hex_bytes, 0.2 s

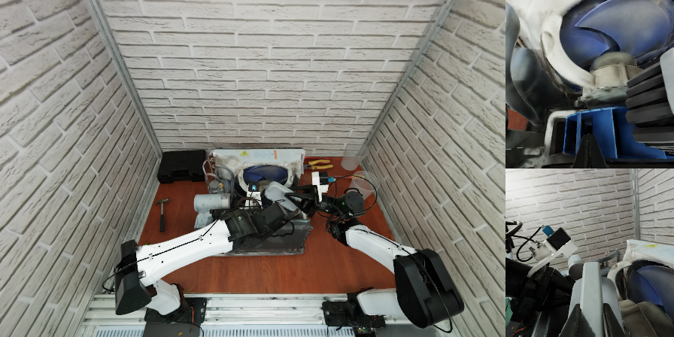R 129 558 384, -96 -17 22, 19 18 97, 16. L 9 616 361, -2 59 80, 100 1 1, 0. Camera 861, 1 75 66, 100 -2 0

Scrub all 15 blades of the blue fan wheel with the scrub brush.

7C77F274E7BC7F380EFFF7FF7FE800800800800FFF
